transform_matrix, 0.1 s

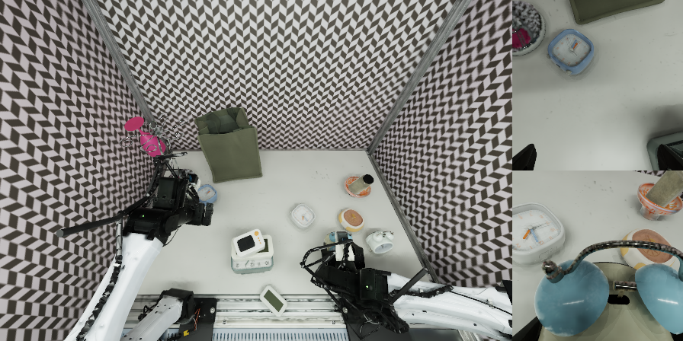R 183 -220 88, 85 -15 -50, -3 -97 25, 83. L 264 268 210, 55 -8 -83, -15 -99 0, 93. Camera -42 65 794, 63 1 -78, 0 -100 -1
right matrix: 0.520 -0.033 0.854 0.183 0.193 -0.969 -0.155 -0.220 0.832 0.245 -0.497 0.088; gripper: 0.083
left matrix: 0.822 -0.146 0.551 0.264 -0.120 -0.989 -0.083 0.268 0.557 0.002 -0.831 0.210; gripper: 0.093

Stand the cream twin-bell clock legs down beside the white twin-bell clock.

right matrix: 0.421 -0.119 0.899 0.190 0.129 -0.973 -0.189 -0.223 0.898 0.195 -0.395 0.076; gripper: 0.068
left matrix: 0.821 -0.146 0.552 0.265 -0.120 -0.989 -0.083 0.267 0.558 0.002 -0.830 0.210
